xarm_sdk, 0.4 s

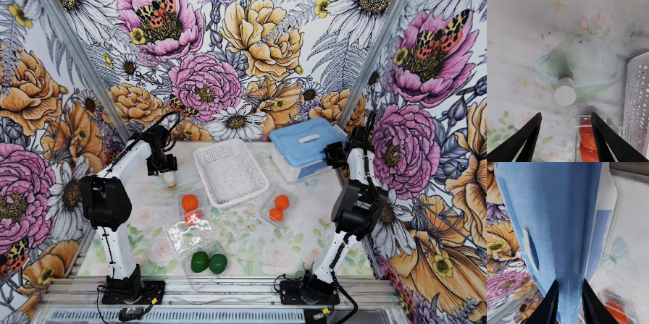R 499 -429 177, 64 26 -73, -67 -28 -69, 30. L 439 268 127, 20 6 -98, 27 -96 0, 71. Camera -123 -68 867, 64 -1 -76, 0 -100 1
right.set_servo_cartesian([499.2, -428.9, 177.3, -136.6, -0.2, -67.4])
right.set_gripper_position(271)
left.set_servo_cartesian([439.0, 267.5, 127.0, 180.0, -11.9, 15.6])
left.set_gripper_position(640)

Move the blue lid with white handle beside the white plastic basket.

right.set_servo_cartesian([495.8, -429.4, 203.3, -137.2, 0.1, -67.5])
right.set_gripper_position(0)
left.set_servo_cartesian([438.9, 267.5, 127.0, 180.0, -11.9, 15.6])
left.set_gripper_position(636)
